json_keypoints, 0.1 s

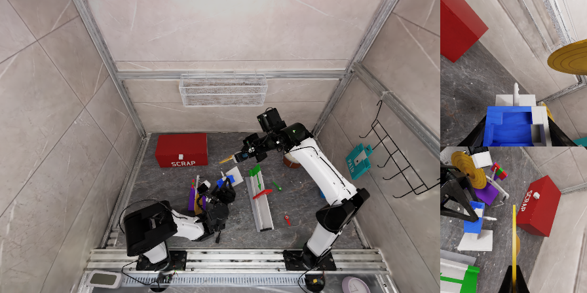R 330 -22 319, 21 65 -74, 70 42 57, 3. L 275 47 171, 99 -13 -7, -2 -60 80, 56. Camera -116 60 901, 64 0 -77, 0 -100 0
{"right": {"points": [304.6, -99.1, 407.0, 321.5, -26.5, 312.3, 337.6, -16.8, 325.4]}, "left": {"points": [156.0, 62.7, 179.4, 273.8, 24.1, 201.2, 275.5, 70.1, 140.8]}}

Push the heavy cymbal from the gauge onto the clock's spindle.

{"right": {"points": [341.3, -85.8, 371.4, 334.7, 5.1, 292.6, 350.4, 12.6, 302.5]}, "left": {"points": [155.9, 60.4, 183.0, 274.6, 36.4, 191.1, 275.3, 57.0, 161.9]}}
